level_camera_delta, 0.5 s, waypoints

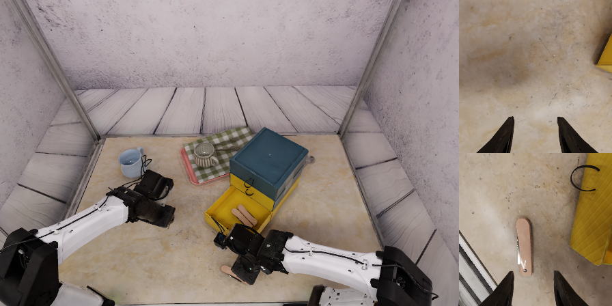R 31 812 265, -26 95 18, 51 -3 86, 43. L -224 800 415, 14 94 30, 95 -4 -31, 45. Camera 890, -1 75 66, 100 1 0

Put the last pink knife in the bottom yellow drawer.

R499505493498496501501 L500500500500500500501
